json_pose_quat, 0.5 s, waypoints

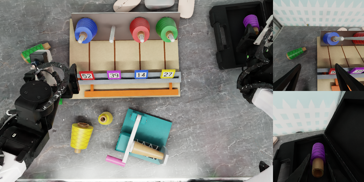R 556 -431 69, 92 -22 -34, -22 -97 1, 35. L 402 205 131, 82 0 -57, 0 -100 0, 85. Camera 278 -4 719, 10 -3 -99, 0 -100 3
{"right": {"position": [0.556, -0.431, 0.069], "rotation": [0.070, 0.813, -0.089, 0.571], "gripper": 0.035}, "left": {"position": [0.402, 0.205, 0.131], "rotation": [0.000, 0.886, 0.003, 0.464], "gripper": 0.085}}

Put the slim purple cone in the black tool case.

{"right": {"position": [0.556, -0.428, 0.070], "rotation": [0.064, 0.814, -0.085, 0.571], "gripper": 0.000}, "left": {"gripper": 0.086}}
